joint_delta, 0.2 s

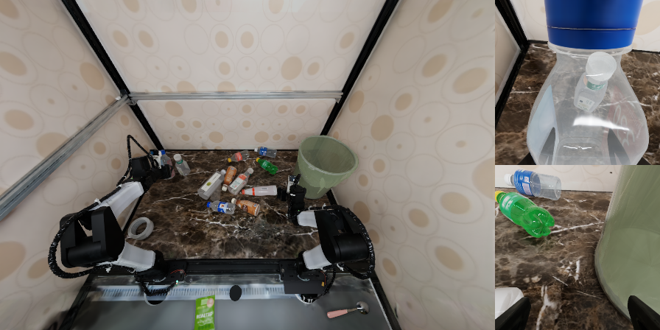R joints 5 90 23 39 12 0, 382 -303 70, 88 -12 -47, -9 -99 9, 95. L joints 13 91 58 -4 11 4, 449 376 166, 81 -1 -58, 4 -100 6, 50. Camera -59 -59 799, 64 -1 -77, -1 -100 1

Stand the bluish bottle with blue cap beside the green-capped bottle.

L539537475673532506459
